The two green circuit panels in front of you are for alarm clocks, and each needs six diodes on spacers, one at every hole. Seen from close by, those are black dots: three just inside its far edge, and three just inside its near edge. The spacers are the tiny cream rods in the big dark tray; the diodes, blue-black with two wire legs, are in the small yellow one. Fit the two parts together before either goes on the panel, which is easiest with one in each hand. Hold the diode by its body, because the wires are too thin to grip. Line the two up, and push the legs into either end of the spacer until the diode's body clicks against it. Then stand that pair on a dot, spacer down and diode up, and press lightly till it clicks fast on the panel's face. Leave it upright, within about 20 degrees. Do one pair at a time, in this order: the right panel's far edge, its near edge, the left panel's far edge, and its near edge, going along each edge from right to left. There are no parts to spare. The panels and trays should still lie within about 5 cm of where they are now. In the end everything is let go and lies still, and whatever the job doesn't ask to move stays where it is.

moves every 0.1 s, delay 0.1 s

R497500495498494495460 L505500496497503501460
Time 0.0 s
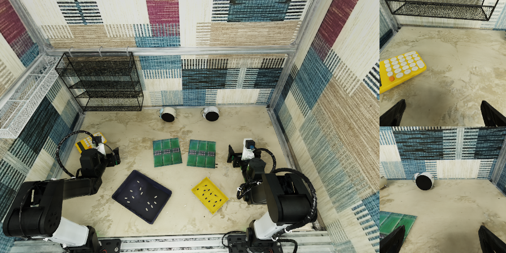C551 R555692377495515599600503505094 L399700379493544590600499509093

R494500491496489489460 L509500493494506503460
R490499484495483484460 L515499487491509504460
R486500479494481482464 L521496483489511505460
R482507474492479481474 L525496481488512505470
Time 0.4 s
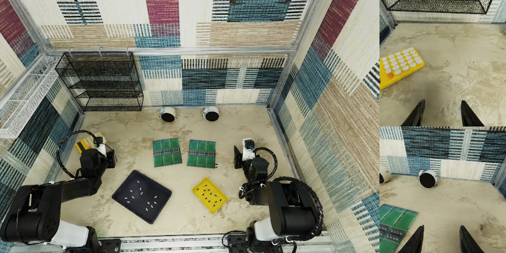C551 R554689374486518597598491516027 L402701376496549587600502503025

R479513472490478481491 L525498480487511506489
R480517471488478480500 L524501480487511506500
R480518471488478480500 L522502479486511506500
R481516471488478480500 L521501478486510506500
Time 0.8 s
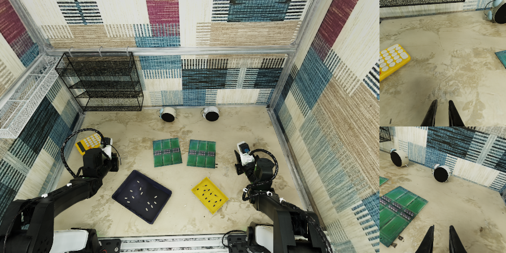C551 R549689366472528592590475535019 L411700370504558581599506491015

R482511473489478481500 L521499478487510506500
R483508473490478481500 L521498477487510506500
R483508472490478481500 L520499477487510506500
R483511471490478481500 L519499477487509507500
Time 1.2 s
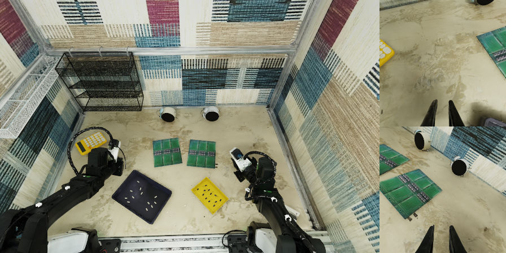C551 R545691360463540584577464552019 L418700365510566574598508480015

R483511470490477481500 L519499477487509507500
R482511470491477481500 L518499477487509507500
R482510469491477481500 L516499477488509507500
R482509469492477482500 L515499476488508507500
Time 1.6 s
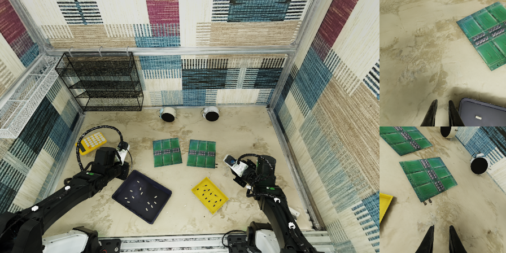C551 R540694352456556570554455571019 L427700358515576563594509466015

R485509470492478482500 L516500476488509507500
R487510471493479481500 L516499477488508507500
R489510471493480480500 L516500477488508508500
R490512472493480480500 L515503477488508508500
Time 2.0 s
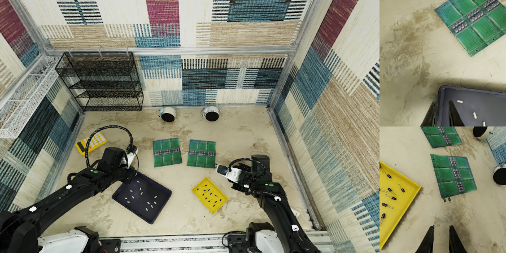C551 R535696345452567557532453582019 L433700353518582554589510456015

R492512473493481480500 L514505476487508508500
R494513474492482480500 L513506476487507508500
R495513475492482479500 L514504477487507508500
R495513475493482479500 L515504477487507507500
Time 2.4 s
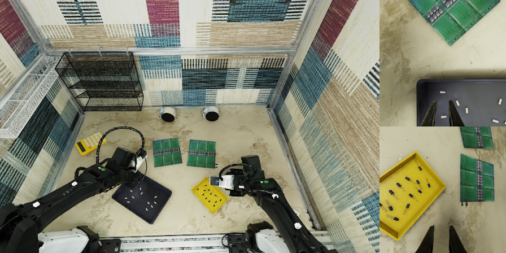C551 R530701336457581540502456590019 L441702346518589541582509444015

R496513476493482479500 L514505477487507507500
R497514476493483480500 L514505476487507507500
R498513477493483480500 L515505475487507507500
R498512478494483480500 L515504475487507507500
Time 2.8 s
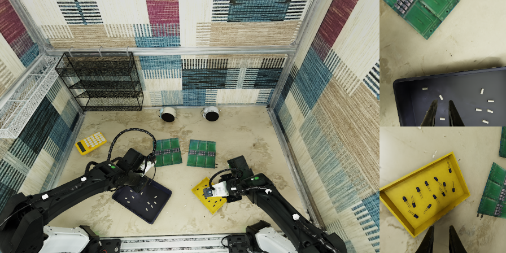C551 R526706329466590526475465590019 L448704340516594530575508435015

R498510479494484481500 L514504477487507506500
R501506485496489485500 L508502482490504505500
R502505488497491487500 L506502483491503504500
R502504489497492488500 L505501484491503504500
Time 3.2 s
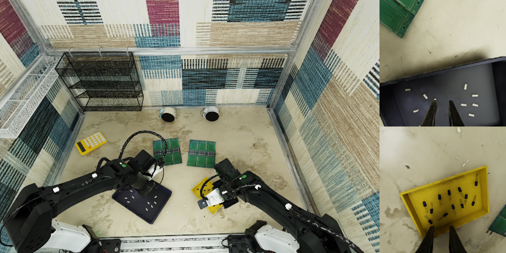C551 R524709324476595518458473586019 L453706336514597522570506429015

R501503489497492489500 L506501485491503504500
R501502490497493490500 L505500487492503504500
R503501492497495492500 L503499487493502503500
R502501493497495492500 L502499487493502503500
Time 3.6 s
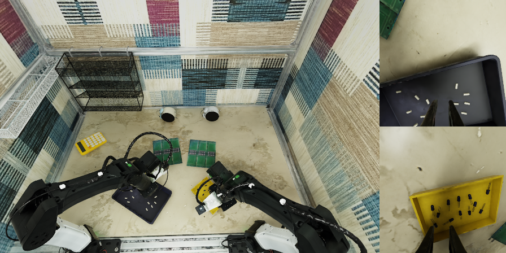C551 R523711321483598514448479583019 L456706333513598517567504426015

R502501492497494492500 L502500488493502503500
R501501491496493491500 L503500488493503504500
R502500492497495493500 L501499490494502503500
R504499495498497495500 L499498491495501503500
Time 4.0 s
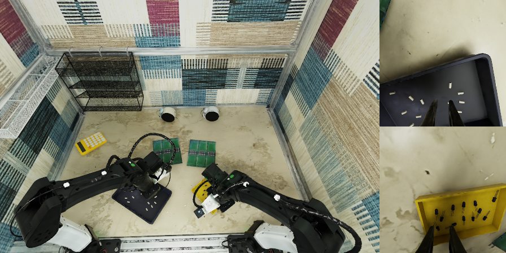C551 R522712319489599511442485580019 L458707331512598513564502424015

R505498496498498496500 L497498493496500503500
R505497496498499497500 L497498494496500503500
R505497496498499497500 L497498494496500502500
R504497497498499497500 L497497494496500502500
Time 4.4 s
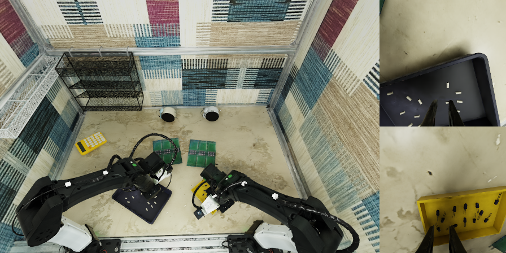C551 R522712319490599511441485579019 L458707331511599512564502423015

R503498497 L497498495497500502500
R502499498 L497499496
R502500498 L498500498
L499501498
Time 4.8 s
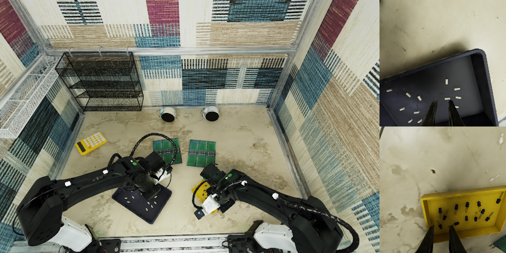C551 R523711319492599510440487579019 L458706330510599509564501423015

hold
hold
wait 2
R494502500499502500500 L501511498497501502500
R489504499498504499500 L501522495493503504500
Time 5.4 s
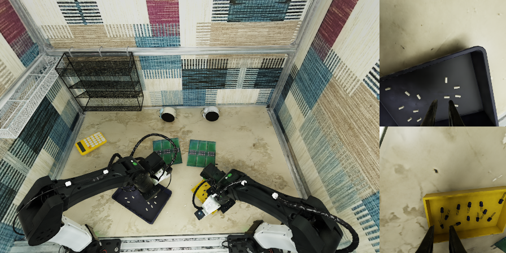C551 R523711318493599509440489579019 L457707329509599508564501423015

R490503499498504499500 L501520495494503504500
R494505501498505499500 L501520498495502503500
R499507502499505499500 L502517500497502502500
R500509502498504499500 L502519501497502503500
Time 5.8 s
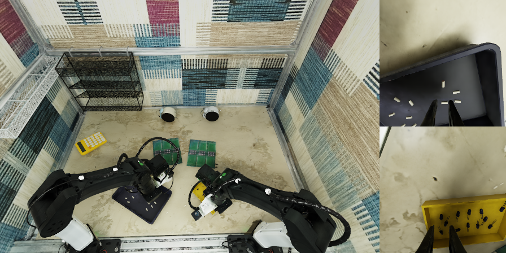C551 R521713317496600505440493580019 L457714327503600500564498423015

R500507502499503499500 L501515501498502502500
R500509502499502499500 L502510502
R499510501498502499500 L502506503500502500500
R500511501498502498500 L502506502
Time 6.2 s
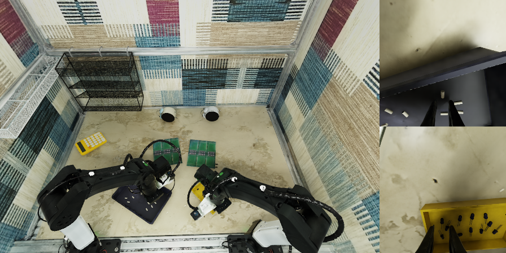C551 R521715318498600503440496580019 L457718328501600498564498423015

R500512501498502498500 L501507501
R500509501498502499500 L502505502
R499509502 L502503502
R499509502499502499500 L501503501
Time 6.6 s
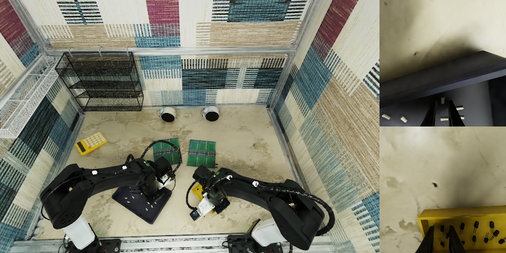C551 R521718318501600501440500580019 L457719328500600497564498423015

R499508501 L500502501
R500505501
R500503501 L500502500
R501502501 L499502499
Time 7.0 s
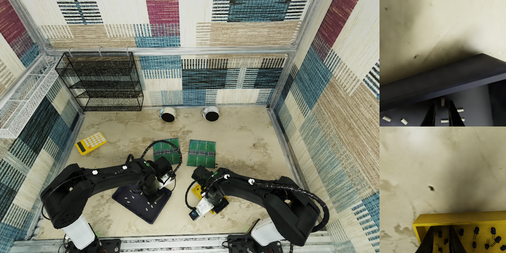C551 R520720318501600500440500580019 L458720328501600498563498422015

R501502500 L498502499
R501502500 L498501499
R501502500 L498501498
R502502499 L498501498
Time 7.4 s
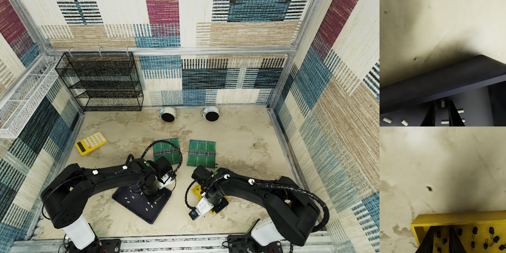C551 R520720318500600501441500580019 L458720328501600498562498422015

R502502499 L498501498
R502502498 L498501498
R503502498 L498501499
R502502498
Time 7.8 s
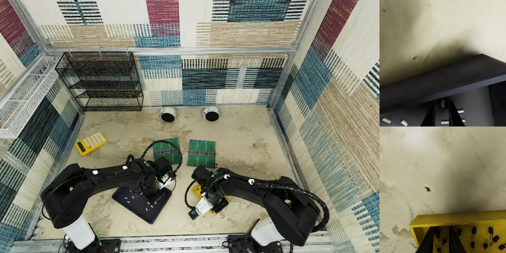C551 R520720318500600501441499581019 L458720328501600498562498422015

R502501499
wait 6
R501501499500500500495 L499501499499500501495
R501501499500500500495 L499501499499500501495
R501501500500500499493 L500501498499500500495
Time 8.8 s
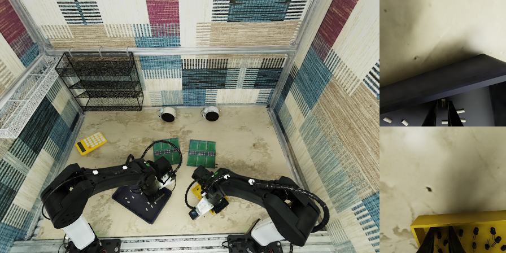C551 R520720318500600501442500581015 L458720328500600499562499422010

R501501500500500499494 L500501498499500500495
R501500500500500499495 L500501498499500500495
R500500500500500500495 L501500497
R500501500500500500495 L501500497
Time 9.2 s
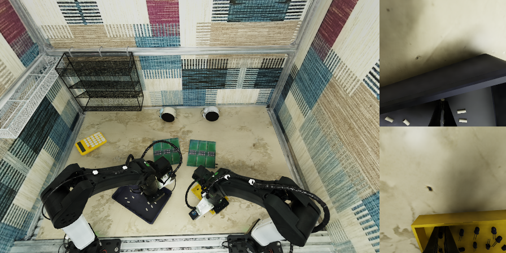C551 R521720318500600501442500581006 L457720329500600499562499422003

L501501498
L501500498
L501500498498500500506
L500500498
R500492499499501502506 L501494498499500497500
R500484499498501504500 L501487498500501495500
R498476500496504511500 L502480498502504488500
R494468500495505519500 L502472500506507482500
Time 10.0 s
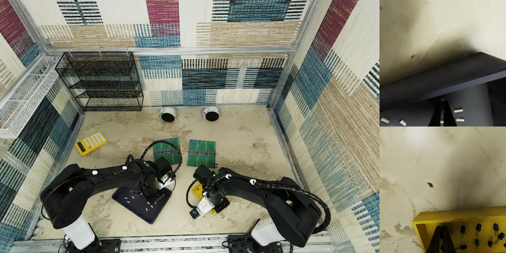C551 R522719318499600499445500583003 L457719326503600496561495421003

R487464503494505525500 L504467507510508477500
R482464505493504527500 L510464514513509474500
R477465508493502528500 L515467518514510473500
R475466510493502529500 L518468521515511473500
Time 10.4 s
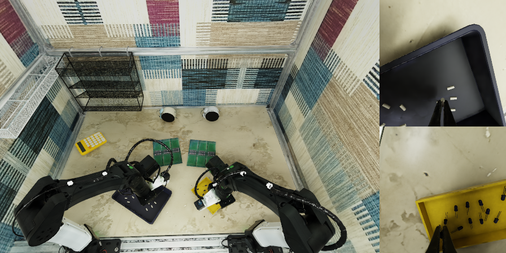C551 R522711321479598495456495590003 L456712325524597499555486418003

R473466513494502531500 L520470523515511473500
R472466514495503531500 L523470526516511472500
R471466516495503532500 L525471529516511471500
R471467518495503532500 L526471530517511470500
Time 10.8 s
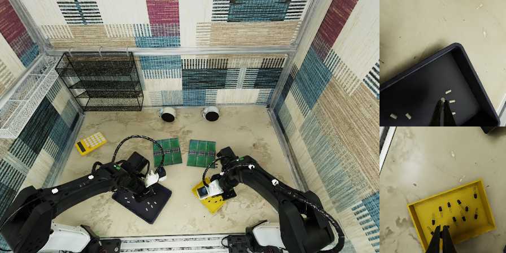C551 R519706325455589492466492594003 L459708328546589502544479413003

R471467520495503532500 L526471531518511470500
R470466523497503532500 L527471531518511470500
R470464524498504533500 L527471532519512470500
R471463525498505533500 L527473532518511470500
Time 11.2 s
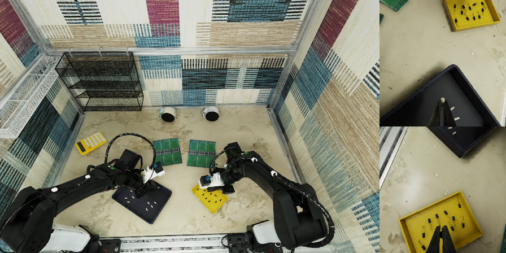C551 R515702329437577489475492596003 L463705333565576503534475409003

R473462526498506533500 L526474531518511470500
R473462527498506533500 L526472531519511470500
R474462528498507533500 L526470531520511469500
R474462527497507533500 L525469531521510469500
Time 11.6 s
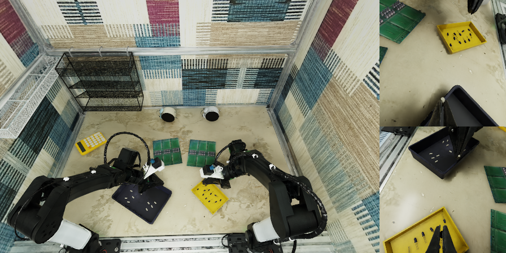C551 R510697336419558493485492599003 L469704339582557502520474406003

R475465525496507532500 L524468529520510469500
R475467525495507532500 L524467529520509469500
R475470524496506531500 L524465526520509469500
R475472522498505530500 L521465523519508472500
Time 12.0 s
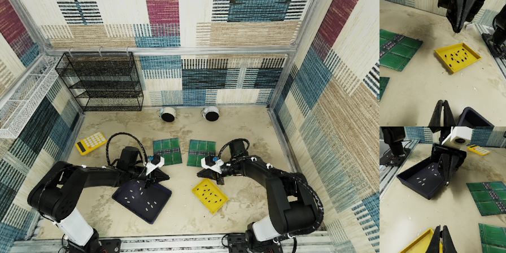C551 R504693342407536501499497600003 L475703344594534498506478403003

R477471520501502525500 L517464519518506476500
R478472515504501523500 L515464515518504479500
R481473511506500520500 L514466511517503482500
R483475506507499518500 L513469509515503485500
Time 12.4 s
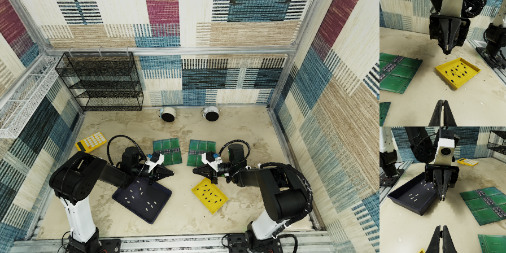C551 R500694347402519507508506600003 L479701348599515495497484401003

R485476504508499516500 L512471507514502486500
R488474503510499513500 L509474508512501489500
R489475503511499510500 L509475509512500491500
R490479503511499507500 L510475510511499492500
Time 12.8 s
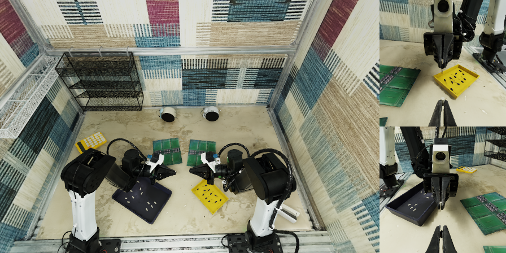C551 R497693347401507508508508599003 L482698347599506492493488401003

R490485503509499505500 L510477510511499493500
R492488502507499504500 L508481510509498494500
R494489503507500503500 L505483511508498495500
R495489503506500503500 L504483511508497496500
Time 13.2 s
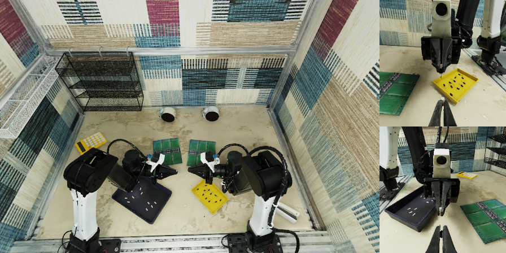C551 R495692347400504507508506600003 L483697347599503491491490401003

R495490502506500503500 L504484511508497496500
R495491502506499502500 L504484511508497496500
R495491501506499502500 L503486510508497496500
R496492501505499502500 L502490507505498498500
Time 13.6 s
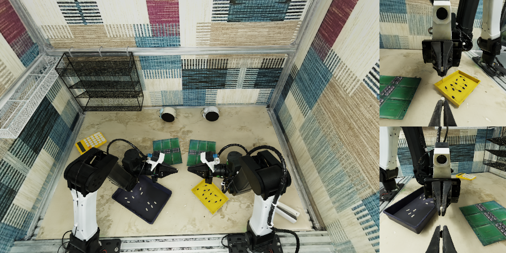C551 R495691347400503507507505600003 L484694348600501491491495401003

R498493502504500501500 L501495504503498499500
R499495503503500501500 L501498503
R499497503 L501498502
R500498502
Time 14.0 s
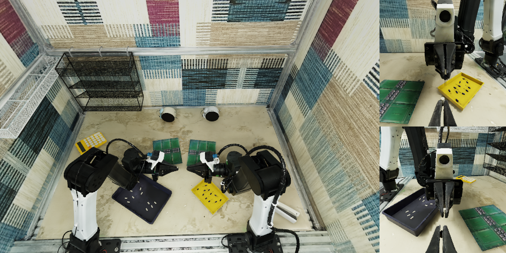C551 R494689348400501507507501600003 L484693349600501492492497400003

hold
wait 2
R496495500
R492489501501500500500
R481481503502500501500
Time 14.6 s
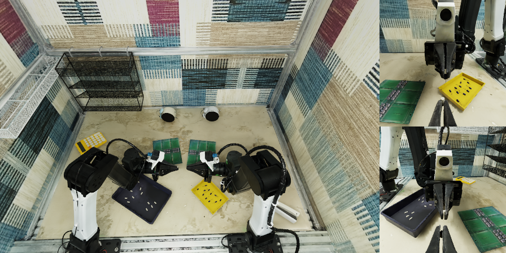C551 R494689348400501507507501600003 L484693350600501493493497400003

R473473504503500501500
R476479504
R484489504
R491498505499503500500
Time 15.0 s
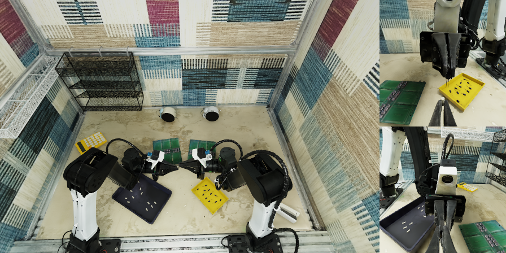C551 R486682348400499504504496600003 L484693350600501493493498400003

R493500504
R495500504
R496500503
R499501503
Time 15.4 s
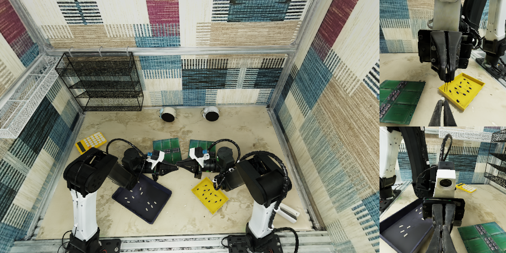C551 R484682349400499506506497600003 L484693350600501493493498400003

R499501502
R499502501
R499501501
hold
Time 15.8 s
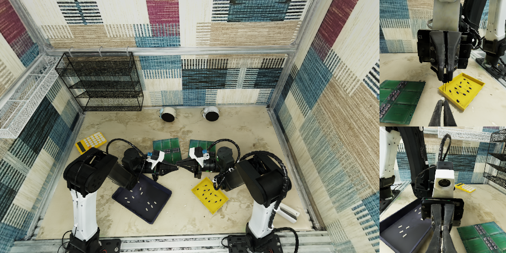C551 R484682349400499507507497600003 L484693350600501493493498400003

hold
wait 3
R500507500498500499500
R500512501496499498500
R500511501496499498500
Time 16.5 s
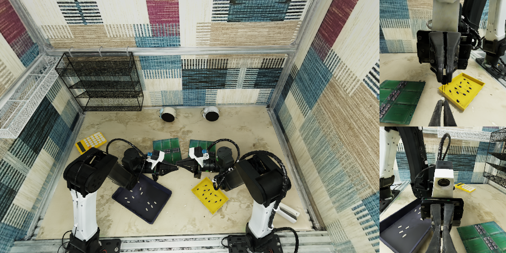C551 R483683350400500507507498600003 L484693350600501493493498400003

R500510500497499498500
R500507499498499499500
R501509500498499499500
R501510500498499499500
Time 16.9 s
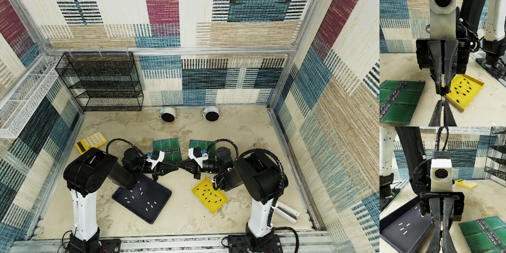C551 R483686350400502507507501600003 L484693350600501493493497400003

R501508499
R501510498497499498500
R501512498496499498500 L500498500
R501512498496499498500 L500498500
